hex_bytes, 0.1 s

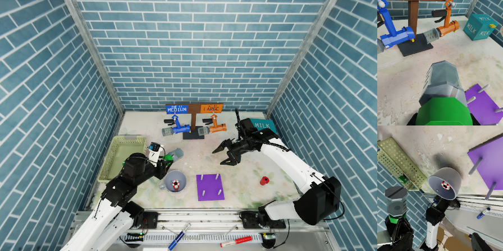R 146 660 356, -73 69 -4, 58 58 -58, 62. L -93 649 335, 60 44 67, 80 -27 -54, 46. Camera 883, 1 77 64, 100 -1 0

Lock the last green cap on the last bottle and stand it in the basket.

85089D7C979885A80968F8237B47E684B78A82DFFF
